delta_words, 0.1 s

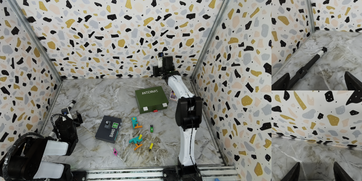R 157 651 745, -17 52 83, 98 -1 21, 60. L -420 763 435, -45 22 87, 89 11 43, 93. Camera 884, 0 77 64, 100 0 0

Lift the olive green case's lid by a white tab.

R right 2 up 3 near 35 tipnear 3 open 33 L right 0
